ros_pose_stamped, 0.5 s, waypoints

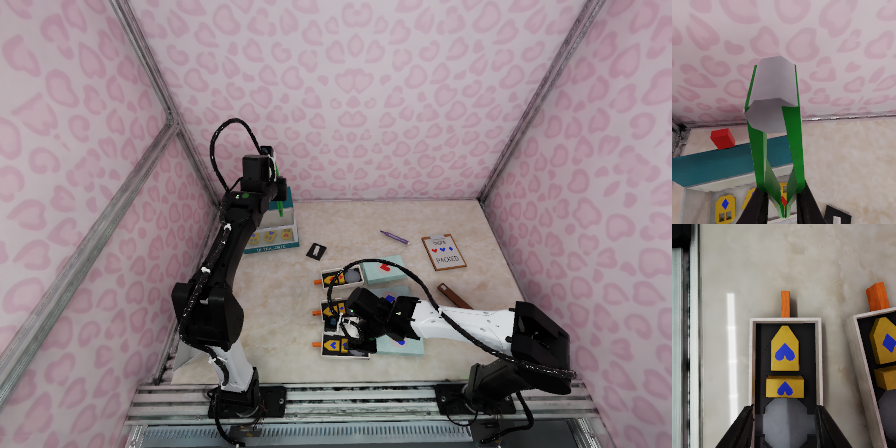R 139 32 77, 2 49 -87, 100 -5 0, 41. L 530 247 313, 85 -4 -52, -5 -100 -1, 19. Camera -112 66 893, 64 0 -77, -1 -100 0
right_pose: {position: {x: 0.1388, y: 0.0321, z: 0.0774}, orientation: {x: -0.701, y: -0.666, z: -0.183, w: 0.177}}
right_gripper: {position: 0.0406}
left_pose: {position: {x: 0.5297, y: 0.2472, z: 0.3130}, orientation: {x: 0.871, y: -0.025, z: 0.490, w: 0.010}}
left_gripper: {position: 0.0192}

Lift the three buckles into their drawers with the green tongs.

right_pose: {position: {x: 0.1388, y: 0.0319, z: 0.0772}, orientation: {x: -0.701, y: -0.666, z: -0.183, w: 0.177}}
right_gripper: {position: 0.0398}
left_pose: {position: {x: 0.5396, y: 0.2537, z: 0.3408}, orientation: {x: 0.842, y: -0.012, z: 0.539, w: 0.006}}
left_gripper: {position: 0.0082}
